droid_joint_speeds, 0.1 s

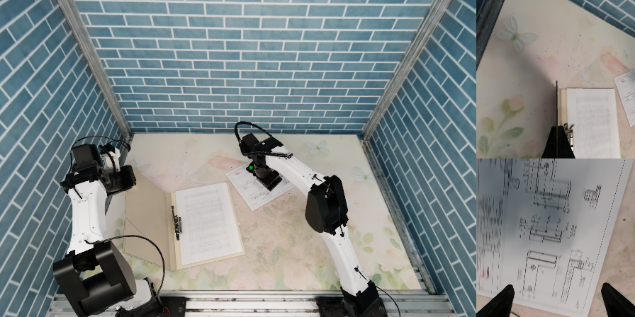R joints 35 137 127 -72 16 80, 435 -59 75, 25 -15 -96, -72 -69 -8, 84. L joints 26 81 72 -49 24 0, 343 391 204, 61 -15 -78, 21 -91 35, 3. Camera -130 55 896, 63 -1 -78, 0 -100 1

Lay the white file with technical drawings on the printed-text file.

[-0.12, 0.12, 0.17, -0.13, 0.00, 0.09, 0.09, 0.00, 0.00, 0.00, 0.00, 0.00, 0.00, 1.00]
